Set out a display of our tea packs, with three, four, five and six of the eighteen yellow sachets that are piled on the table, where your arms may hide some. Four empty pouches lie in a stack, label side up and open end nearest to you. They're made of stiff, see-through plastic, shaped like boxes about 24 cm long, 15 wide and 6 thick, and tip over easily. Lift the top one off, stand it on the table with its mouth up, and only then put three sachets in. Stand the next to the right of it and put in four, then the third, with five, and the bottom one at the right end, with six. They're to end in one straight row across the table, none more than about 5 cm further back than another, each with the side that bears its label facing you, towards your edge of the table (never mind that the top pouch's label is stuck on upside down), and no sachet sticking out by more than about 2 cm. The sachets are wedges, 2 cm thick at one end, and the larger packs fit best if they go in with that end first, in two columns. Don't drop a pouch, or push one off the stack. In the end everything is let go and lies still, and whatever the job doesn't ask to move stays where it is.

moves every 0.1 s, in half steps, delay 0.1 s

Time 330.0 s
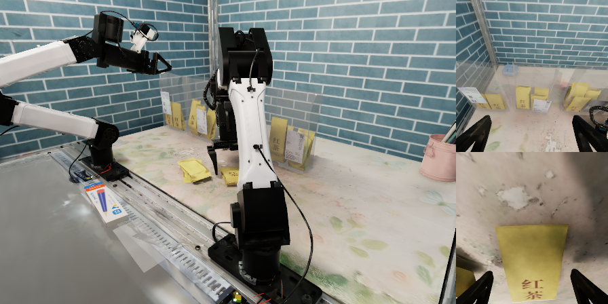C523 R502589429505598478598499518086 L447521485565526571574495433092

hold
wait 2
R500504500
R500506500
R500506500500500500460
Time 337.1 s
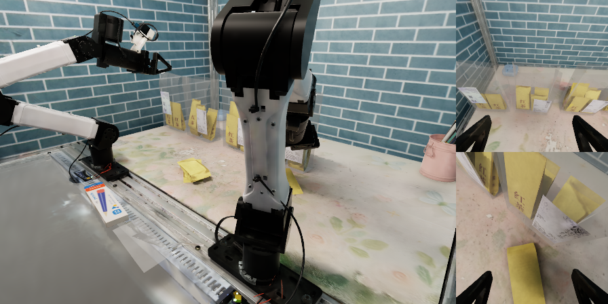C523 R541570423508573568600491499088 L447521485565526571574495433092

R485564487477486513500
R486554491480490514500
R492536494486494511500
R494524500490496510500
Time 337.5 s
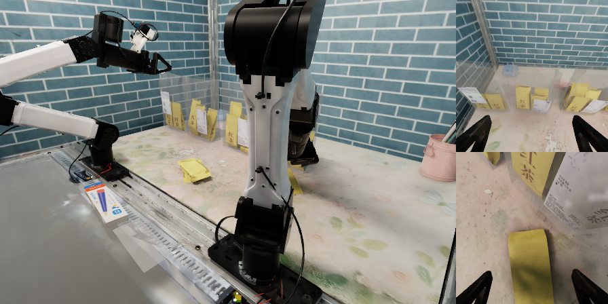C523 R540580420500580559600496505088 L447521485565526571574495433092

R496518501491496508500
R496522501491496508500
R494522500490496510500
R494514500493496507500
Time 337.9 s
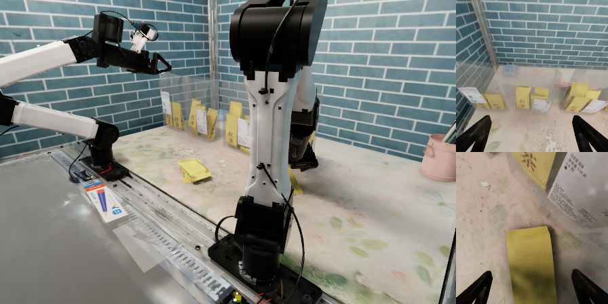C523 R540584420498583556600498505088 L447521485565526571574495433092

R496512501493498507500
R494514500493498507500
R494518500491498508500
R496516498493498507500
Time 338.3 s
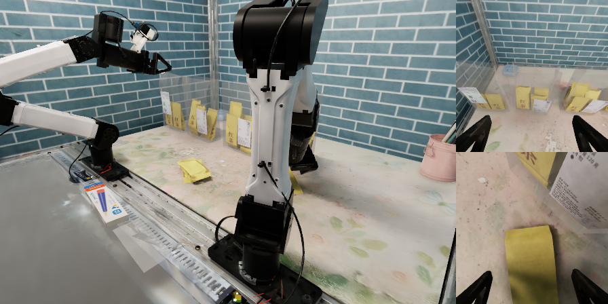C523 R540585421497584554600499506088 L447521485565526571574495433092

R496508498496498507500
R494504500496498507500
R494502500497498506500
R494502500497498506500
R494504497496498507500
